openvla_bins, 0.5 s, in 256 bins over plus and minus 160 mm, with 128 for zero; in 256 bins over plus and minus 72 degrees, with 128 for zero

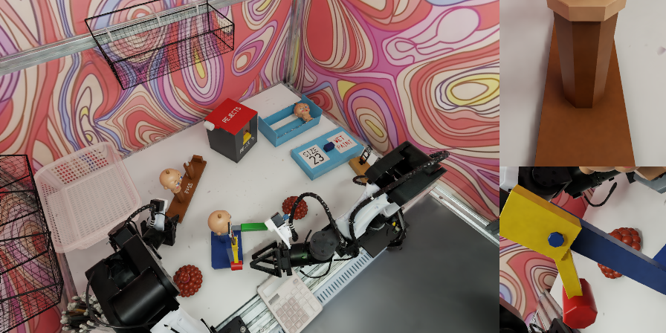R 17 249 676, -98 17 9, 10 3 99, 55. L -258 165 838, 22 -44 87, 97 18 -15, 36. Camera 805, -1 -58 -81

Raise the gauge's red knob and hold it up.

126 133 127 131 128 126 154 128 128 128 128 128 128 0
